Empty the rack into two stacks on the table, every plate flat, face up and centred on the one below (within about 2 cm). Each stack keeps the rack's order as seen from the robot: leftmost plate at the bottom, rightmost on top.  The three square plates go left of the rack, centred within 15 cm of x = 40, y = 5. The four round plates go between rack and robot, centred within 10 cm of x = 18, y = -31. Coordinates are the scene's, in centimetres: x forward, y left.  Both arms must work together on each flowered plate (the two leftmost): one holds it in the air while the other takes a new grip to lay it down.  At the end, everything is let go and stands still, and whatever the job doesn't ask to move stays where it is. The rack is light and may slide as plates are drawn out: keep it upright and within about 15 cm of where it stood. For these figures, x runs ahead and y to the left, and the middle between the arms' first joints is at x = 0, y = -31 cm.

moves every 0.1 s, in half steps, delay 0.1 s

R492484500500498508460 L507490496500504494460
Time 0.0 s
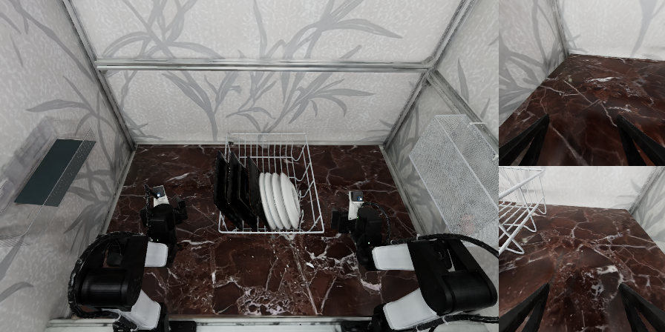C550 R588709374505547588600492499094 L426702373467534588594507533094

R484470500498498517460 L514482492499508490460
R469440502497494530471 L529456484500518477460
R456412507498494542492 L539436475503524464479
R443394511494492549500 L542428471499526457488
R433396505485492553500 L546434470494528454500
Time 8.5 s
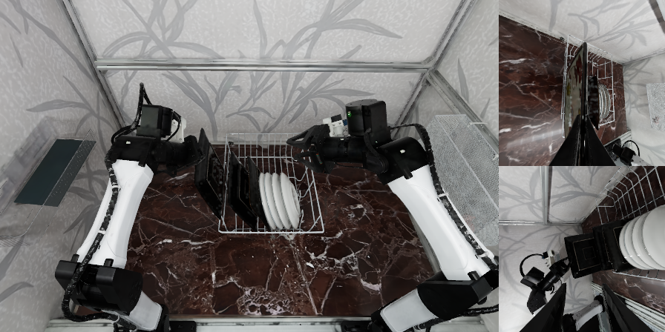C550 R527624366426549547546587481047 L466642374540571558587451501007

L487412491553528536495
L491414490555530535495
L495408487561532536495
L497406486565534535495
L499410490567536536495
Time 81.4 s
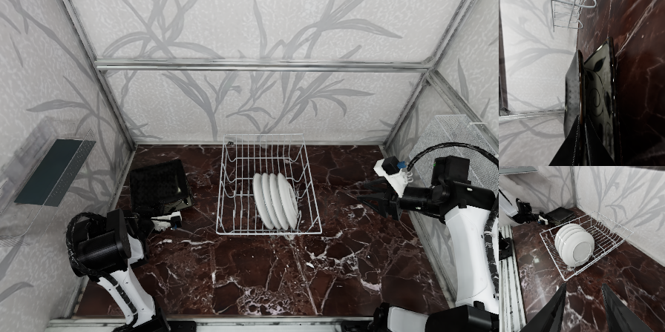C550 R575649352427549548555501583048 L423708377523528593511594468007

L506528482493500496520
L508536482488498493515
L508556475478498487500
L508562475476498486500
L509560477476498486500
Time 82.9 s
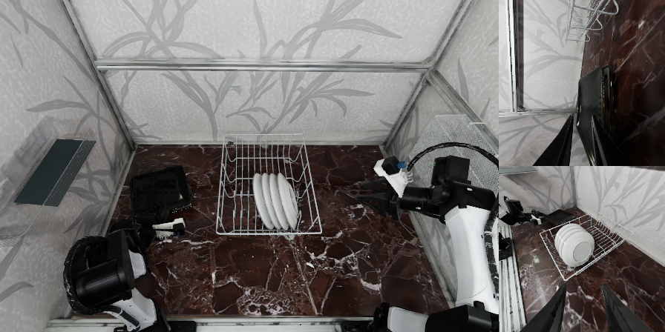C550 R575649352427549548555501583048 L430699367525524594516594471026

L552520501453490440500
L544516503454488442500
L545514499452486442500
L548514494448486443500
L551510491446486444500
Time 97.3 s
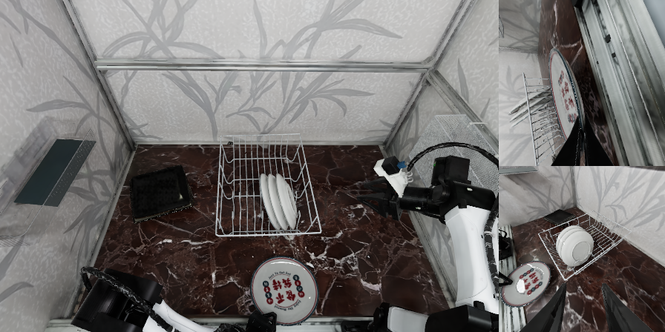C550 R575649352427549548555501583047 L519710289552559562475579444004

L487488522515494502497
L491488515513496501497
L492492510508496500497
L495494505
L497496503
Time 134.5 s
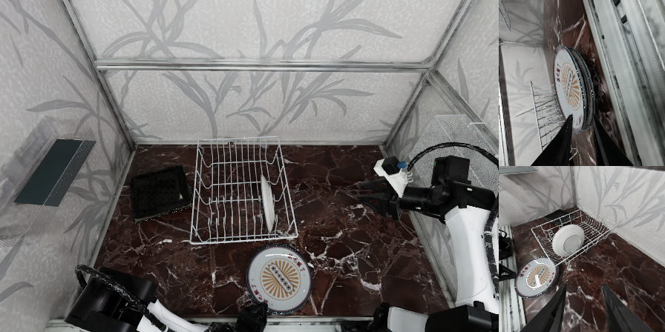C550 R575649352427549548555501583047 L512711293549554568477584451028

L503498497
L504496499
L504496499
L502496500
hold
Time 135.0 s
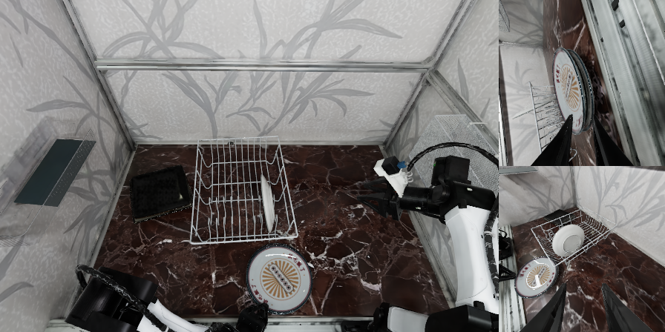C550 R575649352427549548555501583047 L513711293550554568477584450028

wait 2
L500500502
L501500504
L504498509
L507498513
L512498513
L513498511
L514498507
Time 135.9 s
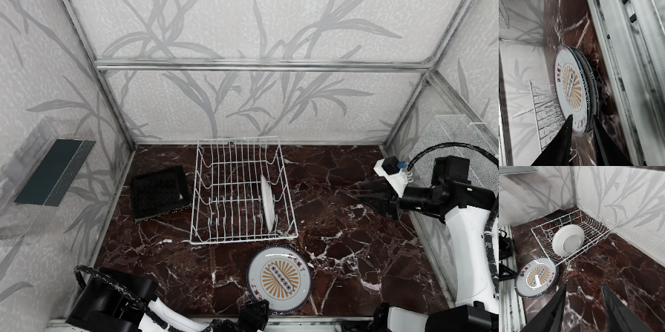C550 R575649352427549548555501583047 L513710295549554569478584450028

L512498505
L514502507
L515504509
L515506511
L518504512
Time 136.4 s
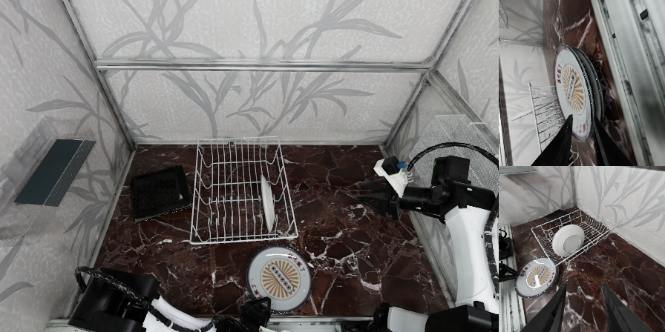C550 R575649352427549548555501583047 L515711297549554568477583450028

L515502509
L510504508
L508504506
L506504507
L505504505
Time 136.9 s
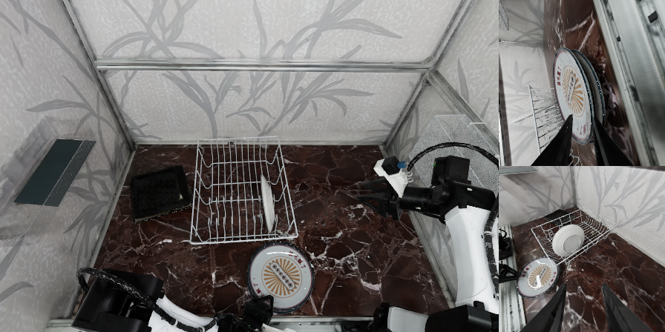C550 R575649352427549548555501583047 L517711298550554568477584450028

L503504503502502500473
L501504504502502500473
L501500504501500498489
L501498504
hold
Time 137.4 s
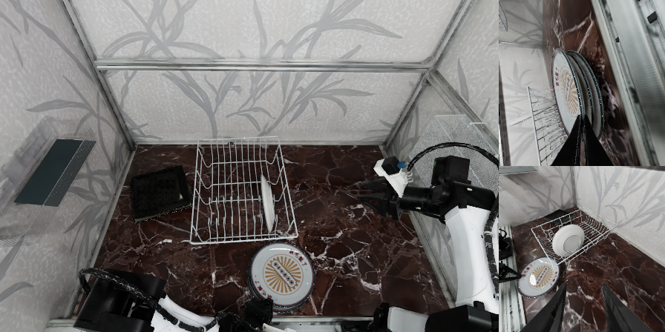C550 R575649352427549548555501583047 L517711298550555567476583450004

hold
hold
hold
hold
hold
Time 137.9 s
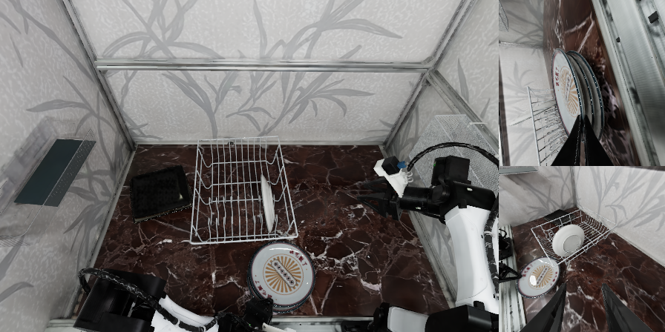C550 R575649352427549548555501583047 L517712298550554567477583450004

L500492502
L499486502
L499472502
L500456502
L500452502
L508448500
L513456501502498493497
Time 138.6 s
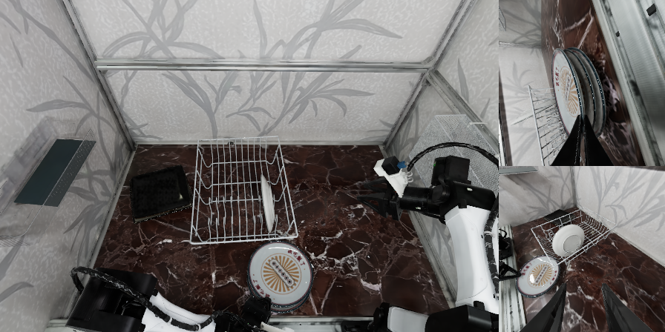C550 R575649352427549548555501583047 L516710299549556567474583450004

L513464501502498493497
L511468501502498493497
L513468501502498491497
L515466500502498491497
L516464500501498489497
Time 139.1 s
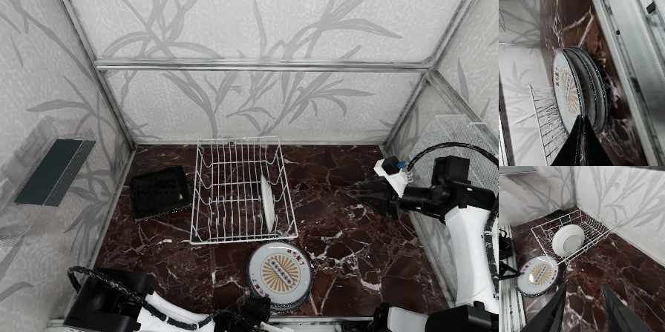C550 R575649352427549548555501583047 L515709299548557567473582450004

L515468500501498489497
L509476502502498491497
L503488503
L501494504
L501496504
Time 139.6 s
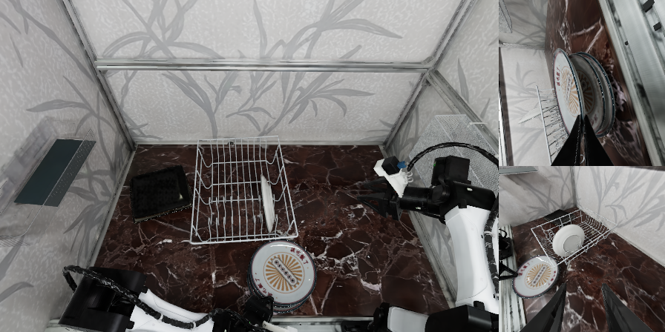C550 R575649352427549548555501583047 L517705298551555566476583449004

L501496504
L501496504
L501496504
L500496502
L501496504
L501496504
L501496504
L500496502
L500496502
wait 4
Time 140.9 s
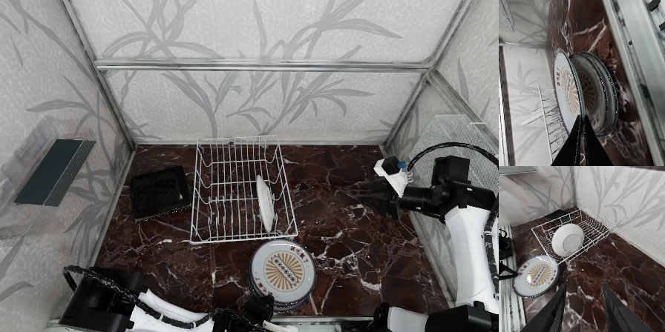C550 R575649352427549548555501583047 L517705299550554567477584450004

hold
hold
hold
L500500492
L500496484
L498486468
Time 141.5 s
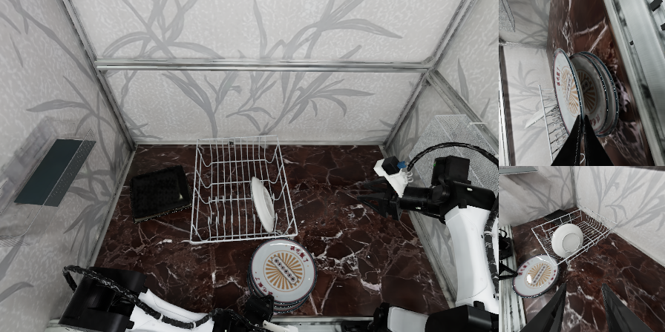C550 R575649352427549548555501583047 L518704298551553568478584451004

L496482452
L492474444496502507497
L485466448496500509497
L476454465497498513497
L470444479498496515497
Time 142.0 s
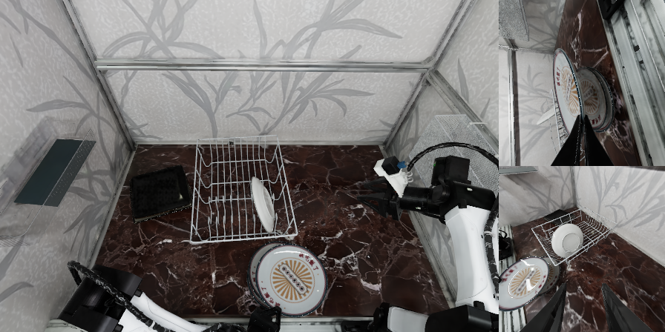C550 R575649352427549548555501583047 L521695289554550567482585451004

L467454492500496515497
L465448501500496515497
L462446506500498516497
L466456505500500516497
R491510498495498497481 L461456525499496513497
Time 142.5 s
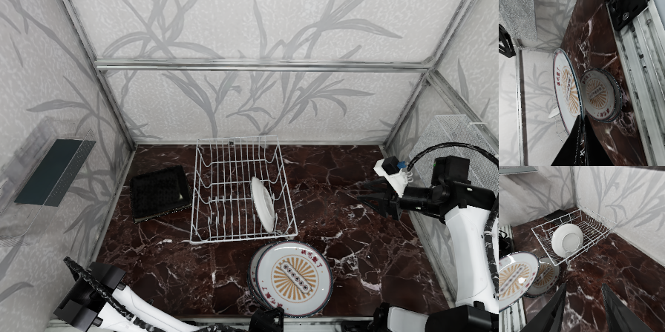C550 R575649352427549548555501583047 L521679286553551568484585449004

R482520494491498496481 L454462545497492511497
R484522496491498496490 L455476543497494511497
R470540489483496490500 L452478554496492509497
R461554485478494485500 L450484556494494510497
R451566480473492482500 L448484563492492508497
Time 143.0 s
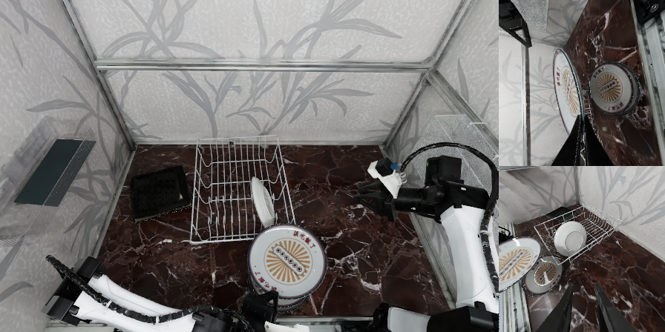C550 R571652350426553543552504585029 L516670294550549572491585448004

R454572475470494479500 L444490562492492508497
R458576474471494475500 L446500553490496511497
R461574475473496474500 L451510544489500513497
R463578470474496472500 L449518542489500513497
R465580468475496467500 L448524540489500513497
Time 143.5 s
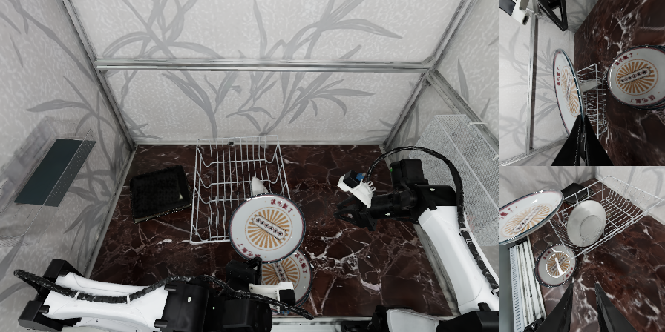C550 R560664344430567525544513589029 L506660310542544579504586449004

R469576469477496467500 L453528535487502514497
R475572467481498466500 L451528535489500513497
R479572466483498465500 L451528535489500513497
R480572464484498463500 L451530535489500513497
R482570463488496462500 L449530536489500513497
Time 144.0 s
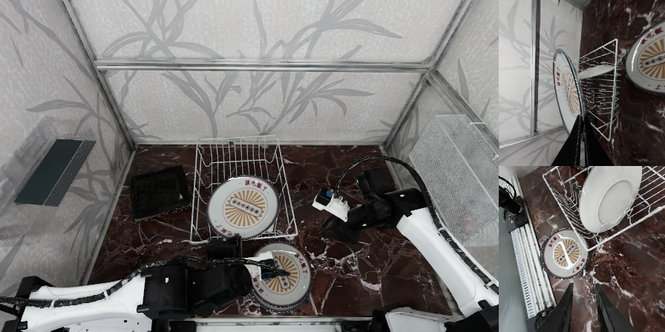C550 R551676335442581509538517591029 L493657322530544585510587452004

R486570462492496461500 L451532535487502514497
R493562467495498464500 L462534528487504514497
R498558468501498463500 L466538527487504514497
R500556467505498462500 L466544527485506514497
R499558465504496460500 L464546530485504514497
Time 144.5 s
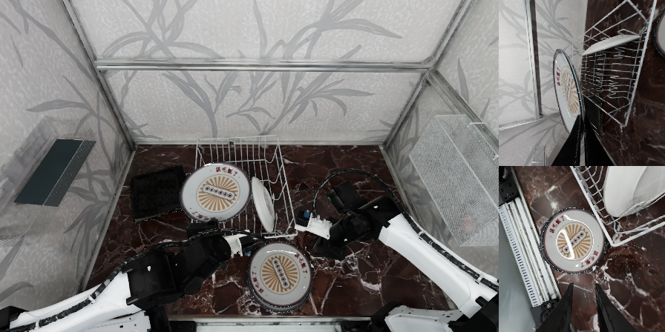C550 R547687325459591500533514593029 L478657333513545588510588454004

R502560460511494456500 L471542524485506512497
R504562458517492452500 L487538520486510508497
R507560457523490453500 L510534508488516501497
R511554464529492453500 L525530500489520497497
R516546473537492459500 L535526493490522494497
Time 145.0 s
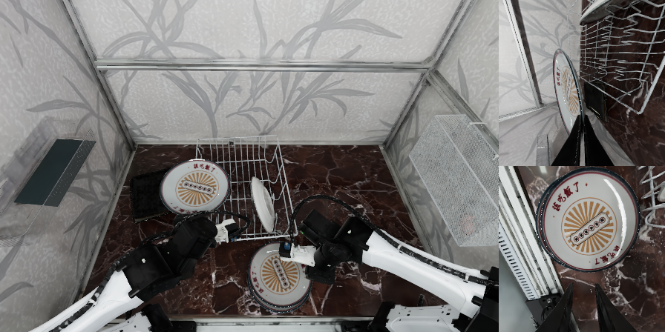C550 R544698311486599503521500598029 L466661339498548588505588452004

R517540477544492462500 L537522492489522490497
R516532481550490469500 L535522493491520490497
R513524486553488472500 L535522493491520490497
R509516494557488479500 L533520492491518490497
R507510496558486485500 L527514493492514492497
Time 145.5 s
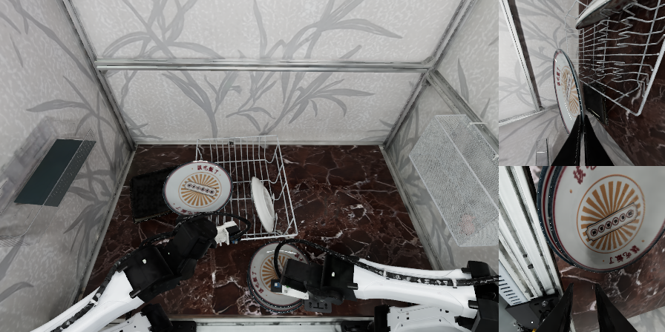C550 R544704302501597525502475597029 L468663338502550587503587450004

R504504499560484493500 L521508495494512493497
R500498500560484499500 L515504496497508495497
R496490501559484505500 L510502498497506497497
R492486502558482510500 L506502499
R487478499556480517500
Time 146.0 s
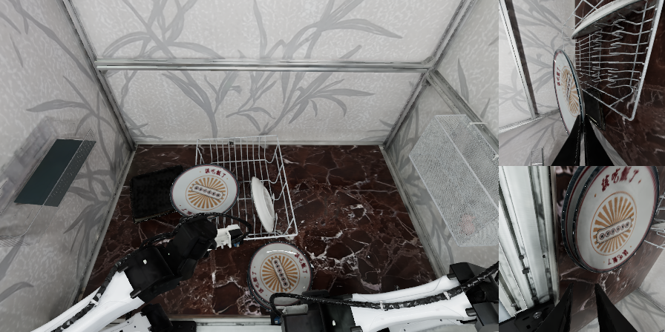C550 R543705296497587549486451586029 L470664338508552585503585448004

R485476498557478520500
R482470492554476525500
R481466490553476530500
R479466491547476531500
R480468493543478532500
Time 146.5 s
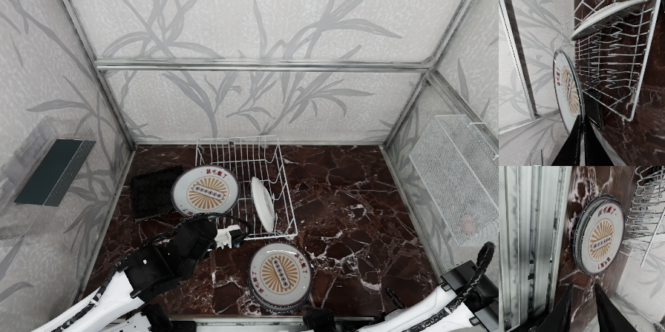C550 R540703289474570566477429566029 L471664338509552585503585448004

R480484509536486526500
R480496520528494522500
R482504525521498517500
R483502523518498514500
R487496522517498510500
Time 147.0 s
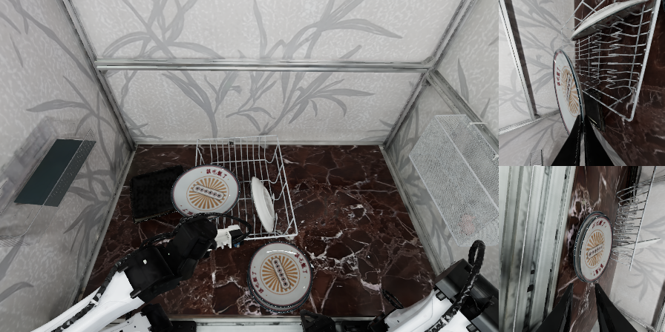C550 R537705288463562570480422559029 L471664338509552585503585448004

R489496521517498508500
R491498523518498506500
R492502527517500504500
R492502527517500504500
R493496522517500504500
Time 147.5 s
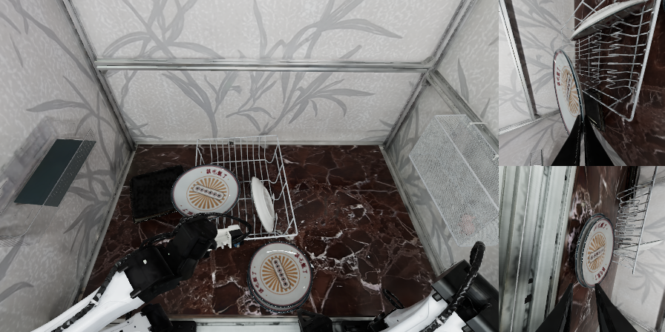C550 R536707289462561569481421559029 L471664338509552585503585448004

R495490520516500504500
R496486517516500504500
R499486519517500504500
R501486518517500504500
R501486518517500504500
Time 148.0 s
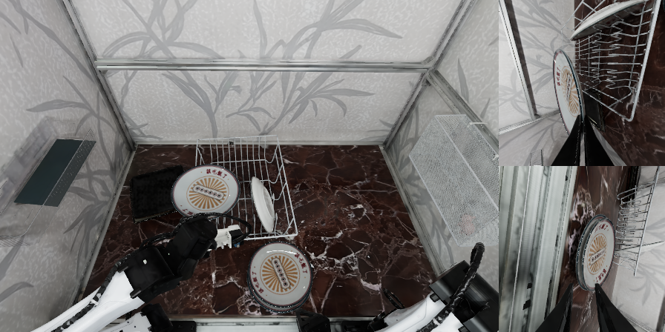C550 R535708289461561569481421558029 L471664338509552585503585448004

R502488516516500504500
R501490512511500503500
R500492508507500502500
R499494504
hold
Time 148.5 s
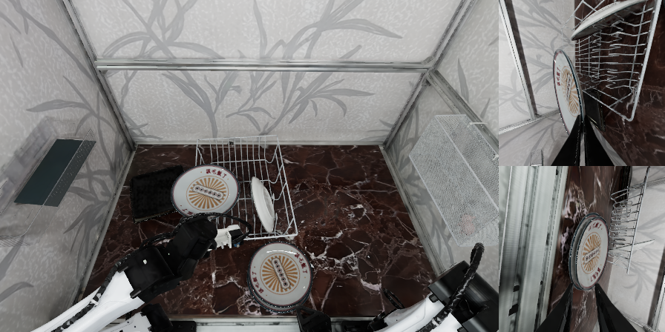C550 R536707292460555573482417553029 L471664338509552585503585448004

hold
hold
hold
R498504500
R497508503500500500500
R494516508502500501500
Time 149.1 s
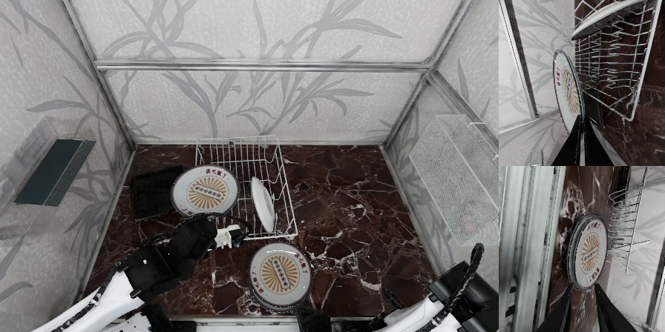C550 R535707292460555574482417552029 L471664338508552585503585448004

R490522511504500501500
R488522511506500500500
R486516508
R485508504
R486504503
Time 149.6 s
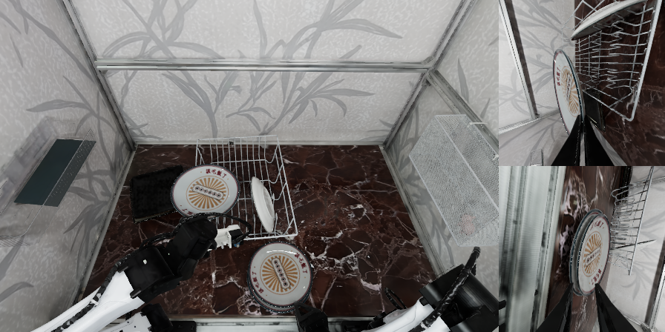C550 R535710295461553575482415550029 L471664338508552585503585448004

R489506505
R488510509
R488512511
R487512512
R486508508
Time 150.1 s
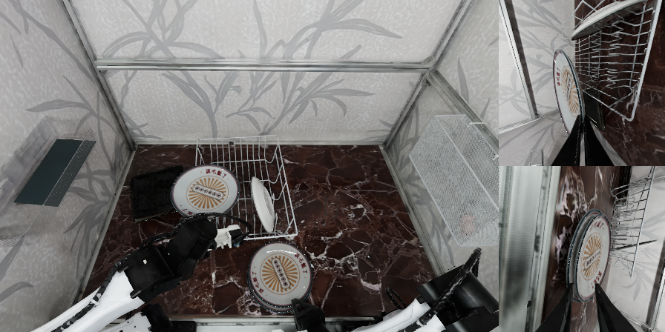C550 R534711297461552576483415550029 L471664338508552585503585448004

R485508506
R485510506
R486510508
R487510505
R488510503
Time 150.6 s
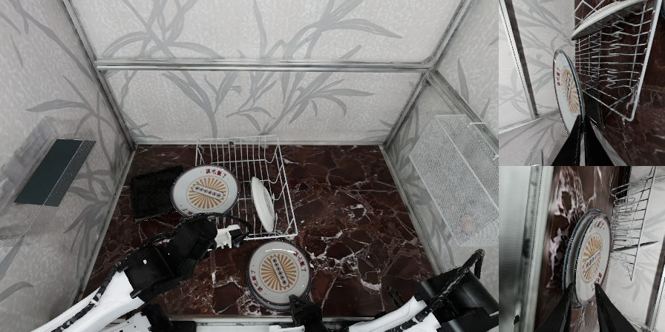C550 R532712300461551577483414549029 L471664338508552585503585448004

R488510501
R489510499
R491510498
R495510497496498501471
R495508497496500501471
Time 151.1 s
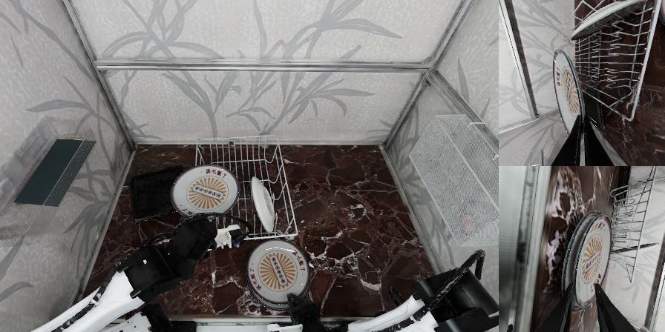C550 R531713300460552576481415549012 L471664338508552585503585448004

R496504499499500502489
R491500498
R493500498
R493498498
R495498497
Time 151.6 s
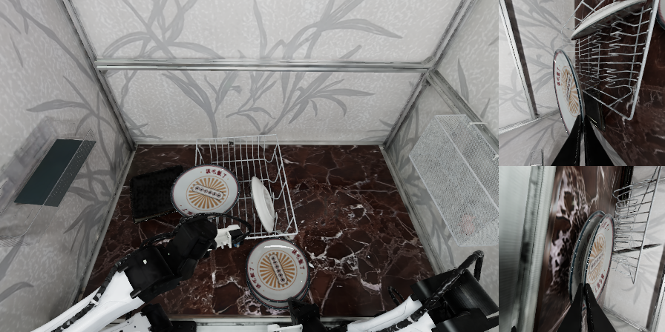C550 R531713300460552576482415549004 L471664338508552585503585448004

R496498499
R496498499
R496498499
hold
hold
hold
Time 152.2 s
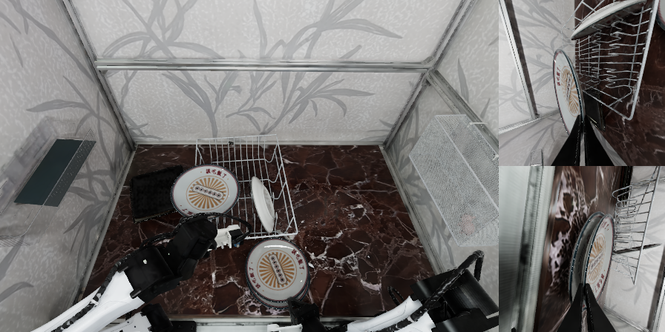C550 R531713300460552576482415549004 L471664338508552585503585448004

R499494494
R498488492
R499474482
R499462471
R500446461
R500434459501502506497
R506418461505506505497
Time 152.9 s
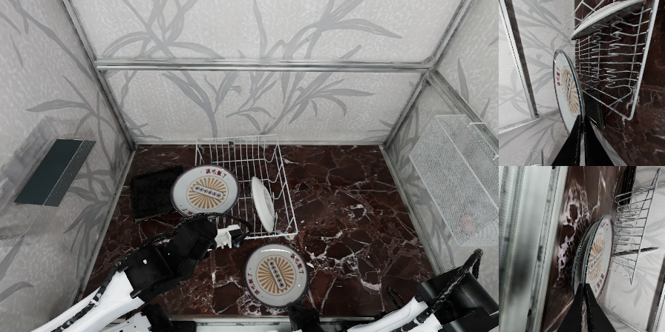C550 R530710295460555573479417551004 L471664338508552585503585448004

R513410464507506504497
R517424479509506502497
R527420491511506501497
R531412498512506499497
R526414497513504501497
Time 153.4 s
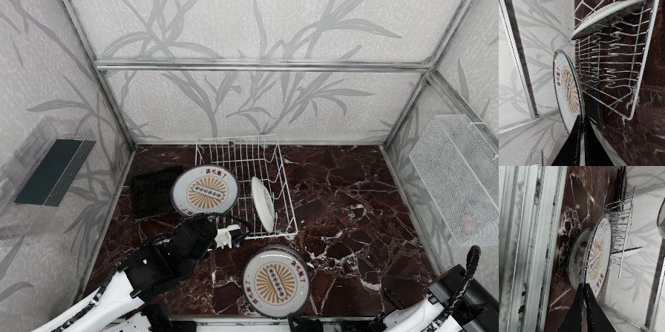C550 R529699287460556572482418554004 L471664338508552585503585448004

R523410510513508503497
R528412528513512501497
R534422559514522498497
R534432584512532499497
R535450588514532497497
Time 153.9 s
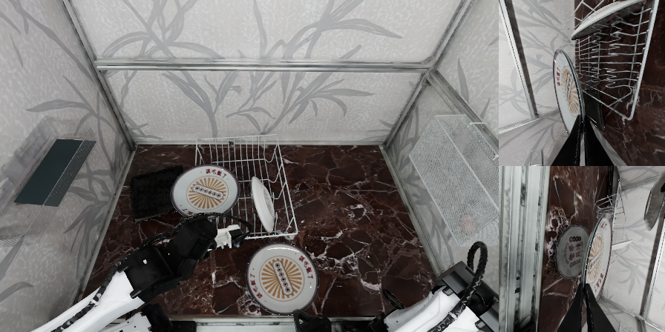C550 R532687290467556576489418556004 L471664338508552585503585448004

R537458586514532497497
R537458581512530497497
R531458571512524499497
R537454571512526497497
R541454572512526497497
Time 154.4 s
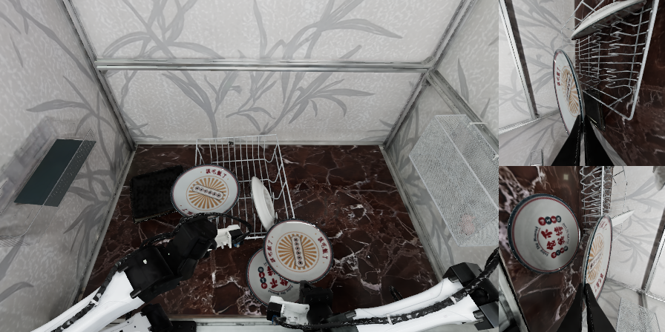C550 R537685305486556581501418557004 L471664338508552585503585448004

R543456571512528497497
R553456571511530495497 L509496494501502498497
R555454570511530495497 L519494487500504494497
R548456558511524495497 L521494484500504494497
R553456554511520495497 L538490472501510489497
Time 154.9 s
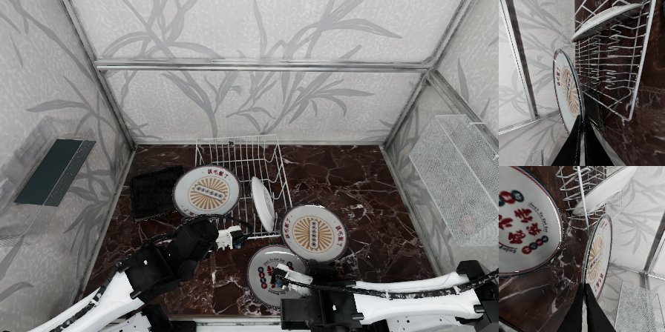C550 R546682320507557582515418555004 L473664336512552585503585448004

R554458550511518493497 L550488460501512487497
R557458551511520495497 L558486452500514485497
R563464558511510493497 L559490448498514486497
R564468562511496493497 L554488447497512488497
R564472564511488493497 L551486448499510488497
